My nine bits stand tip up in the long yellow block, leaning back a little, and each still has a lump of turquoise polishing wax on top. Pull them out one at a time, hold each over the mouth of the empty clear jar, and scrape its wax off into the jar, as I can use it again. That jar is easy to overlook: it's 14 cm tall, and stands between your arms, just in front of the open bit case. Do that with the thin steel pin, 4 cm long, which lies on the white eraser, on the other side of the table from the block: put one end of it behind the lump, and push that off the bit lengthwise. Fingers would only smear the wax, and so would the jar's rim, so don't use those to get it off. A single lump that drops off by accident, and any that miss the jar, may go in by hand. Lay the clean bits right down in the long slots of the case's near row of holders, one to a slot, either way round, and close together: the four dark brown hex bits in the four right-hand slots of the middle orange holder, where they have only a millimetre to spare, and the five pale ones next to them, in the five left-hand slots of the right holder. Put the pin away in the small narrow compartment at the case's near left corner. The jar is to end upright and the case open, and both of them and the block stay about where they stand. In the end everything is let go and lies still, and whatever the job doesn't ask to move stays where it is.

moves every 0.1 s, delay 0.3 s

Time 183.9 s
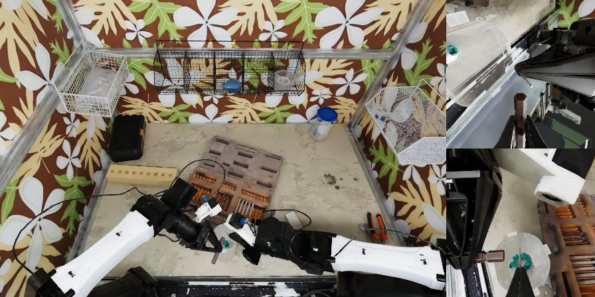C551 R504678311426557536544501590002 L497676300574559469556419480011

R499484488503497505499 L489496574508499514490
R496490482502495503499 L485501575515501525490
R495494482502495501499 L483502565520501534490
R497495487502496501499 L480505559520499540490
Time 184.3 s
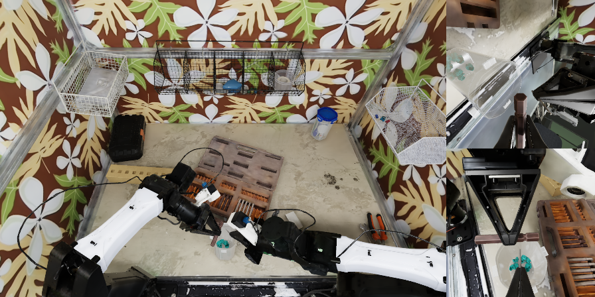C551 R505675311423553536543501590002 L496676315573561469558421483011

R499495494 L481509555520497543490
R501495498 L481512556520495544490
R501495500 L483525557520494543490
R501495500 L485535559521493541490
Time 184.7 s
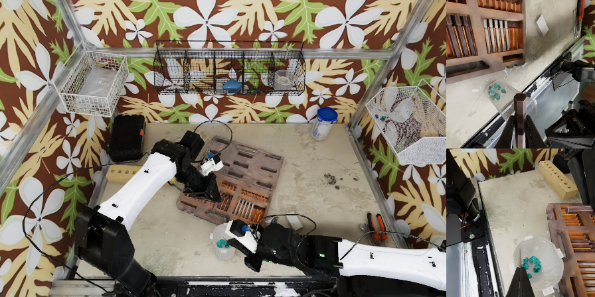C551 R503674305421552531538501593002 L496672338556581483575442467011

R501495500 L489554549518493533490
R501495500 L494565544516494524490
R501495500 L494565532512495515490
R501496501 L494563524509495510490
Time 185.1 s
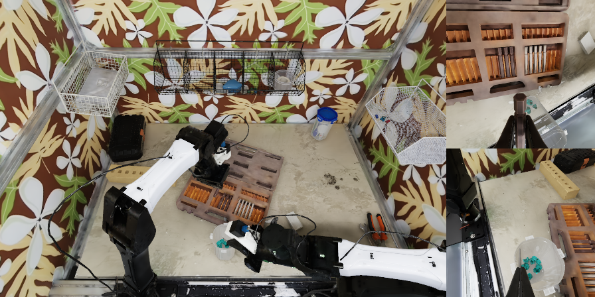C551 R503674305421552531537501593002 L497679352524597499589478460011

R501497501 L495552518507496507490
L497543515506496506490
L497531513506496505490
L495524510505497505490
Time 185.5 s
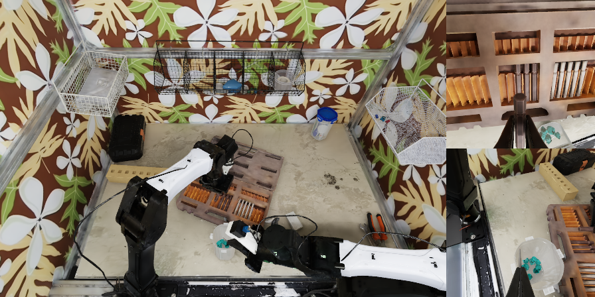C551 R503673305420551532538501593002 L496699357511599504591492460011

L493516509504497505490
L493511508504497505490
L492509507503497506490
L491509506502497506490
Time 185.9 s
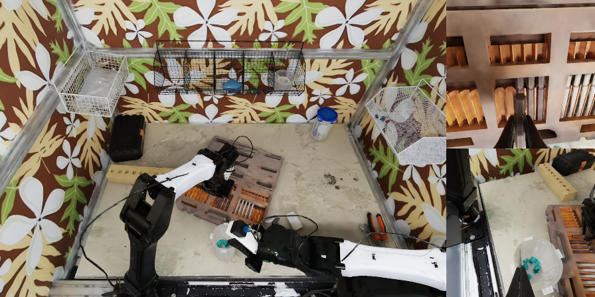C551 R503673305420551532538500593002 L497707358510599506591493460011

L490509505502497506490
L490509505502497506490
L491508504502497505490
L493506503501498504490
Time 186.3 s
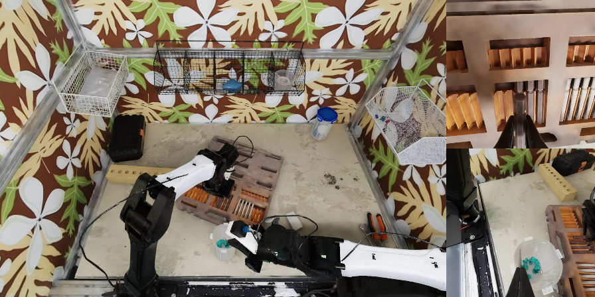C551 R503673305420551532538500593002 L498707359511599507591493460011

L496503502501498503490
L498501501
hold
hold
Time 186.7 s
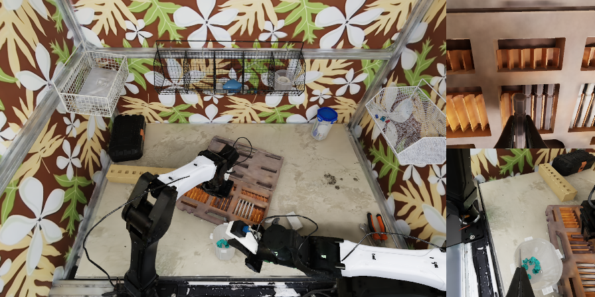C551 R503673305420551532538500593002 L496709360506599508592498462011

hold
hold
L502502502501501499490
L503505504502501498490
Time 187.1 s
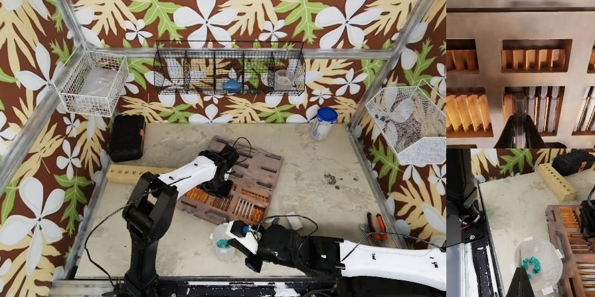C551 R503673305420551532538500593002 L495710360505599509593499463011

L502509503
L502512502
L501511501500501500490
L501510501
L500507500
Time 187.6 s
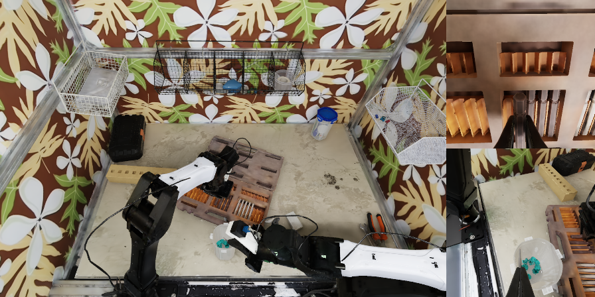C551 R503673305420551532538500593002 L496711361506599510593499463011

L500505500
L499503499
L499502498
L498503496
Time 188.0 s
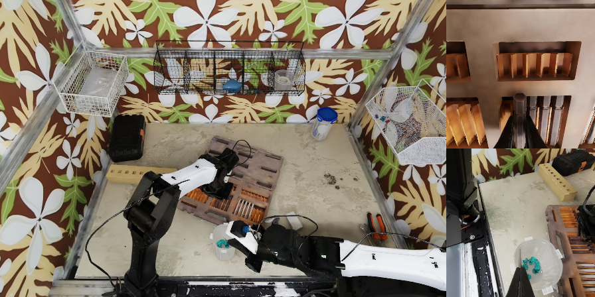C551 R503673305420551532538500593002 L496714361506599510593499463011

L498503494
L497503493
L495502492
L495502491
L496502492
